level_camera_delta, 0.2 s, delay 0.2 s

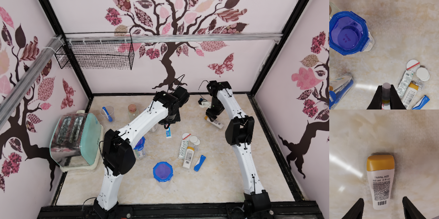R 293 825 631, 12 99 0, 69 -8 72, 57. L 5 682 505, -7 92 39, 99 1 15, 12. Camera 875, -1 77 64, 100 1 0

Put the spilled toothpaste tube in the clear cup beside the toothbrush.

R505532496497501499501 L385430550528471506488
